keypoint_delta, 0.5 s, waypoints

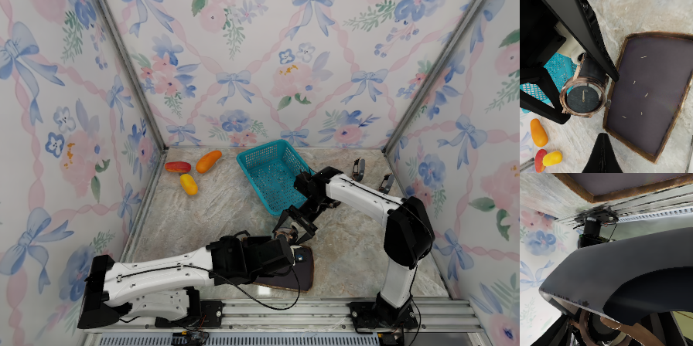R 90 668 297, -69 38 -62, 71 19 -68, 67. L 44 668 264, 33 76 56, 11 56 -82, 0. Camera 871, 2 77 63, 100 -2 0

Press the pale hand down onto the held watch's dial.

R525453520509546536509589577 L492492497490509488490512489
